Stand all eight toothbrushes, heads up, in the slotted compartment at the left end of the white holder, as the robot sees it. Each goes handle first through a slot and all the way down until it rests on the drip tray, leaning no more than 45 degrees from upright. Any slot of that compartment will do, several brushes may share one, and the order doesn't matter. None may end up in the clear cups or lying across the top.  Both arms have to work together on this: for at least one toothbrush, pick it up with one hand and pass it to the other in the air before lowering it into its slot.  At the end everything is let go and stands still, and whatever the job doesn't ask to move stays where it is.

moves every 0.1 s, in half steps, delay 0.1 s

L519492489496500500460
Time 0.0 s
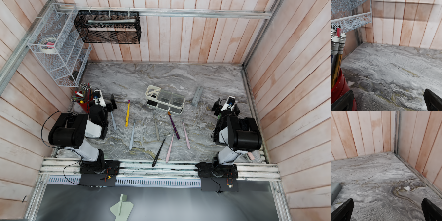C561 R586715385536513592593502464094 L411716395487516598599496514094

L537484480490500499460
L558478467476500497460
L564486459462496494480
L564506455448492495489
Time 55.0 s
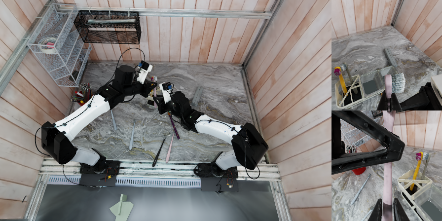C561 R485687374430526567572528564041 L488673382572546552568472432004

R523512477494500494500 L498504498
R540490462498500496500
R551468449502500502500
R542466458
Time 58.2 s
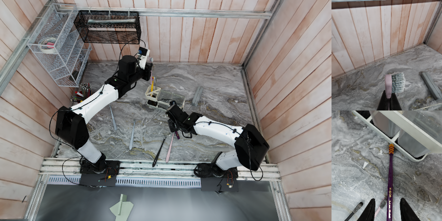C561 R510722356479585547594504535035 L482671413551532580585497447004

R510500495500502494500
R510500497500502494500
R510500497500502494500
R510500497500502494500
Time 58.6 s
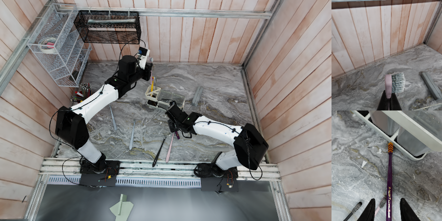C561 R510722356479586547594503535035 L482671413551532580585497447004

R508500498
R506500498
hold
hold
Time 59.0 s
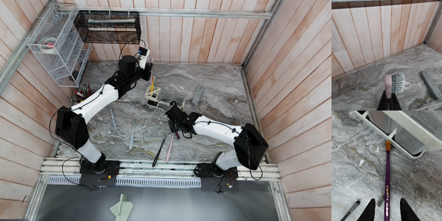C561 R511722355482586547594501534035 L482671413551532580585497447004

hold
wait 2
R498498502510500503500 L500512500
R496498504520500507500 L500520498502500498496
R496498504529502511500 L500534498
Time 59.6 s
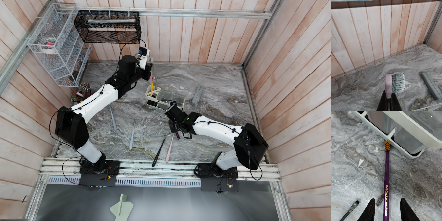C561 R511722355482585550594500534035 L482671413551532580585497447004

R500498506533502512500 L500548494
R499492512535504516500 L500546496504498498496
R495488518537504516500 L500540498508498496496
R493498518529504515500 L498550496508498496496
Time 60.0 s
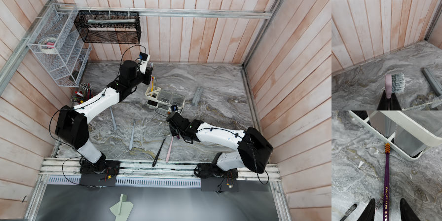C561 R512724354479577561594499534035 L481680412551533580585497447004

R493510516521502511500 L498566496508498496496
R495514512512502509500 L498562496506498496496
R496528508508502506500 L504566494504498498496
R498538506506500504500 L508560494
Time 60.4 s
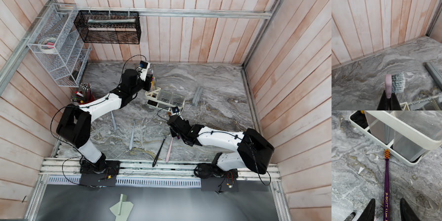C561 R511725356476571566594501533035 L481692411550533580585497447004

R500544504 L510556491506498498496
R500542502 L507556490502498498496
R496534504504500504500 L504548492500498498496
R496530504504500504500 L502534494
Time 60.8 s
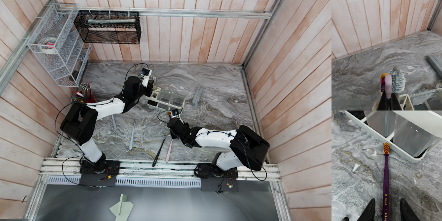C561 R511732356477572566594500533035 L482703409551534579585498447004

R496520504504500504500 L502518496
R500522502504500504500 L502510496
R500522502 L502502496
R502522500
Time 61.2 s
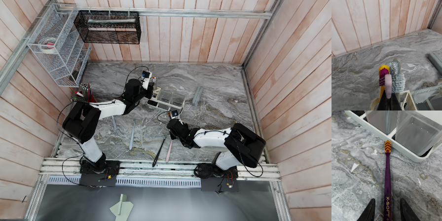C561 R511735356476571566594500533035 L482704409551533580585497447004

R504522500 L500504496
R502518500 L500506496
R504518500 L500508496
R504520500 L500504498
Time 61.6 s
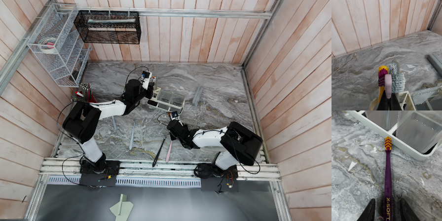C561 R510737356476571567594500533035 L482705409551532580585497447004

R504520500
R504518498
R506514498
R506512498
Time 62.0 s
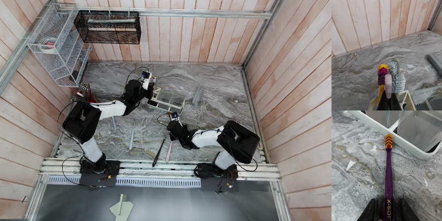C561 R510739356476570567594501533035 L482705409550532580585497448004

R508510498
R508510498
R508510496
R508510496
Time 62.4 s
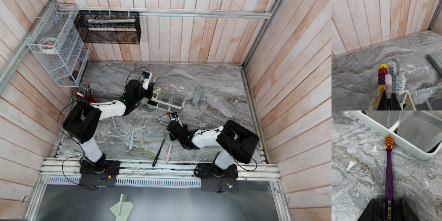C561 R510739356475569568594502533035 L482705409550532580585497448004

R508510496
R508508496
R508508496
R508508496
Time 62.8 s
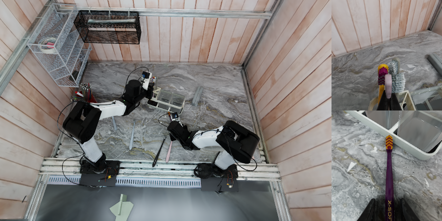C561 R510739357474569568594502533035 L482705409550532580585497448004

R508508496
R508508496
R508508496
R508504496 L500500500500500502516
R508500496 L500500500500500502516
R506500496498500496465 L500500500500500502513
R506500498498500496465
R506504496496498496484 L496500494
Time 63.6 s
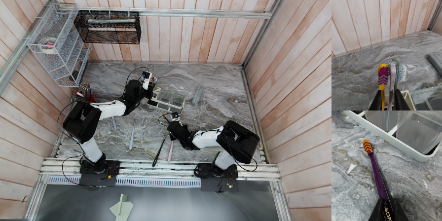C561 R510738357475567570595502532009 L482705409550532580585497448018

R504508492494496496491 L493500490498500502500
R501494486494496500491 L485498479
R499478480496496502491 L478494469496500504500
R495460476499498512491 L470470455500500502500
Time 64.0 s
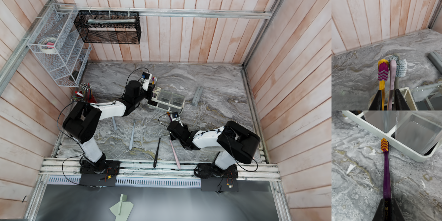C561 R511738356476569569595501532009 L481707406550535579585497448018

R485446475503498524491 L467442450504500498500
R471422479508500542491 L472440457500504494515
R461404482511502554491 L480454469490508493515
R453390486513504559491 L483470477478512493509
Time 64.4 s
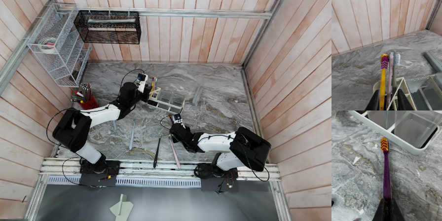C561 R512731351470566569594508533009 L477699400551533579585496447032

R449384489513504559491 L483474479468516492500
R458402494511504550491 L485464485471514489500
R458392504511504552491 L487440483469518484500
R453376514513506557491 L489434477463522482500
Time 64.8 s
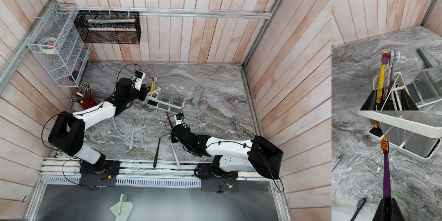C561 R508721348458557571591525533009 L475697399557542571581486443033

R441350529517506567491 L485424479455526480500
R443366529517504557491 L489442477465520486500
R440354537517502563491 L492446470461522486500
R437348551519500567491 L494456468453526486500
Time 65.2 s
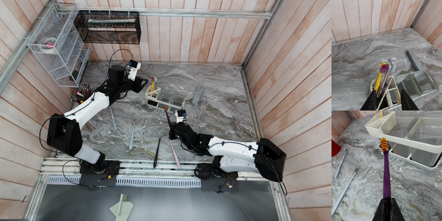C561 R504711350452547574587538532009 L473686399565547560575472440033

R444364547517500561491 L495464474461520488500
R441352555521500565491 L491456482461520486500
R437348567524498569491 L497464474453524486500
R447362559521498561491 L499470478461520488500
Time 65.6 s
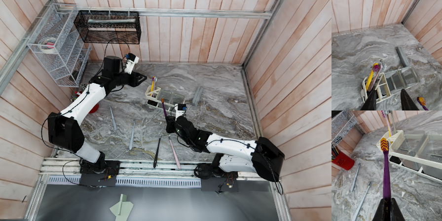C561 R499702358447536577580552530009 L473678399573552545568458440033

R445350567523496567491 L495460478459520486500
R456366542523494555491 L496478468468516492500
R453366554525496559491 L499470478465518490500
R455368560527496561491 L499470476463520488500
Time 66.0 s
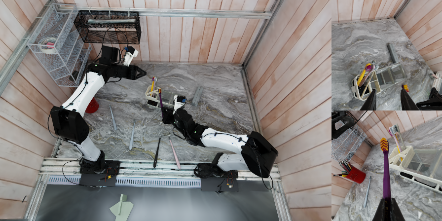C561 R494695366443526578571564530009 L473673400577554534562446443033

R459372562527496559491 L501470480465520488500
R463372558527496559491 L503474478463520486500
R466368548529496557491 L505480472463520486500
R468372542529496555491 L505480472463518486500
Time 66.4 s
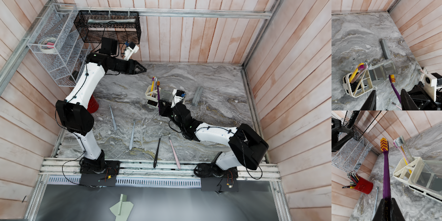C561 R490691375443516580562572530009 L474669401582554520555436447033

R475384529526494547491 L501484472471514489500
R479392523524494541491 L499486472475512489500
R481398521524494535491 L499488472478512491500
R481404523524496531491 L501488478479510489500
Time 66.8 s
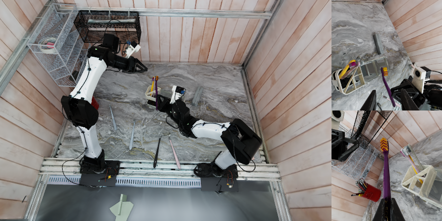C561 R488688379442508581555577532009 L475668400584553510551429451033

R483410523522496529491 L501490482482510491500
R485414521522496529491 L499490482482508491500
R487412515521496527492 L499488484486508491500
R488412509521496525492 L501490482483508489500
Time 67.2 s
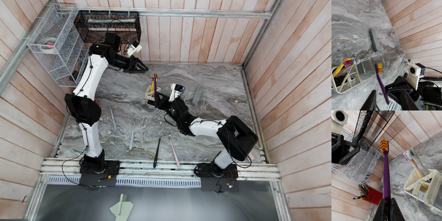C561 R487688382442506581553578532009 L476668400585552505548426454033

R490410507521496525491 L503492482481510489500
R490412505521496525492 L501490484483508489500
R490414505521496523492 L499490484488506491500
R492416504519496523491 L497488482490504493500
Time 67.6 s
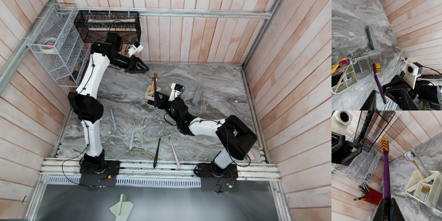C561 R486687382441504581552579533009 L477669399586551500546422457033

R494424502517496521492 L495486484492504492500
R498444500515496515492 L495486486494504492500
R500464498510498509492 L497486486494504492500
R502476498506500506492 L495490490494502494500
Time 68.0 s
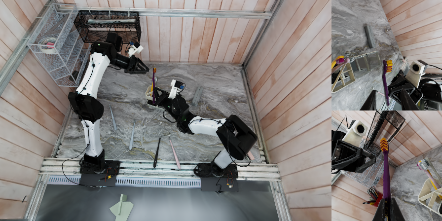C561 R485679383440495580545580539009 L477667398587550498544421458033

R502486498 L496494494
R502492498 L498498498
R502494498
R502496500
